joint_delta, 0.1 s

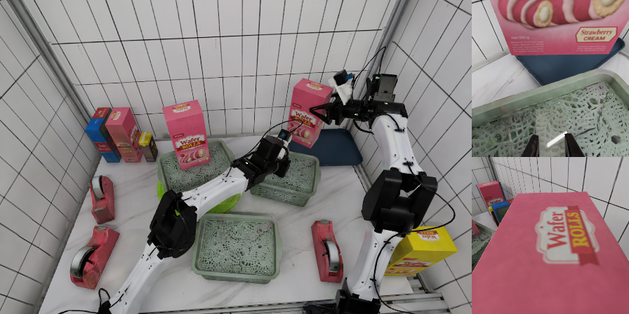R joints -16 120 122 -37 -61 -31, 539 -307 324, 62 73 -28, 76 -65 -2, 61. L joints -49 144 129 -17 -7 -5, 472 -202 147, 64 -56 -52, -65 -76 2, 22. Camera -94 -15 818, 66 -2 -75, -6 -100 -2

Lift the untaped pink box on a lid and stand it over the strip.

R500500500500500500490 L499545522552501518494
